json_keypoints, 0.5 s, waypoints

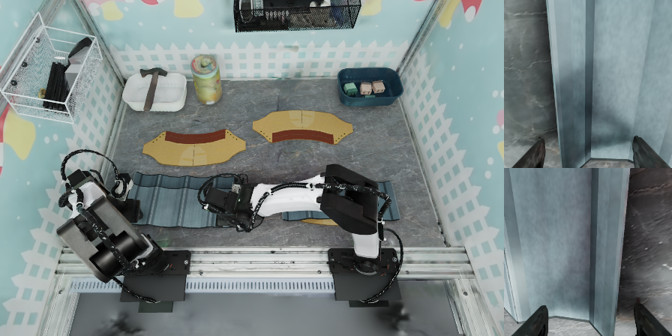R 128 82 29, 20 22 -95, -3 -97 -23, 66. L 145 412 25, 13 -4 -99, -4 -100 4, 66. Camera -169 4 902, 48 1 -88, -1 -100 -2
{"right": {"points": [103.9, 55.0, 143.5, 129.5, 123.4, 39.0, 126.7, 39.9, 19.0]}, "left": {"points": [128.8, 417.7, 143.8, 143.2, 369.3, 26.6, 146.7, 455.7, 23.3]}}

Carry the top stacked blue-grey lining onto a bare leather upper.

{"right": {"points": [103.9, 55.1, 143.5, 128.4, 103.5, 34.2, 126.9, 60.1, 23.7]}, "left": {"points": [128.8, 417.7, 143.8, 144.1, 390.0, 25.8, 145.9, 435.0, 24.1]}}
